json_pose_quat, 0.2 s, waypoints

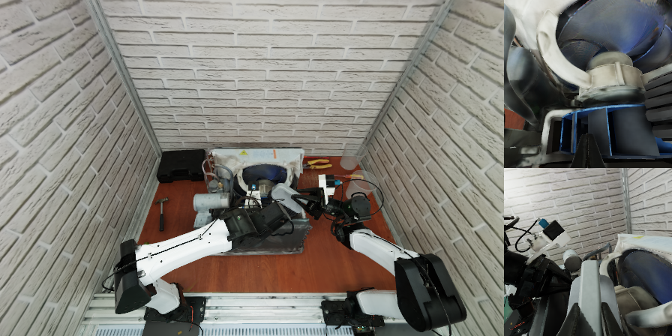R 289 -94 291, 24 96 16, 96 -21 -20, 16. L 265 48 246, 80 2 -60, 2 -100 0, 0. Camera -95 53 861, 66 0 -75, 2 -100 2
{"right": {"position": [0.289, -0.094, 0.291], "rotation": [0.527, -0.550, -0.343, -0.549], "gripper": 0.016}, "left": {"position": [0.265, 0.048, 0.246], "rotation": [0.006, -0.894, -0.010, -0.448], "gripper": 0.000}}

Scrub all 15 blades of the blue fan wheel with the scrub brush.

{"right": {"position": [0.292, -0.069, 0.297], "rotation": [0.538, -0.537, -0.362, -0.540], "gripper": 0.000}, "left": {"position": [0.263, 0.044, 0.235], "rotation": [0.004, -0.901, 0.003, -0.433]}}
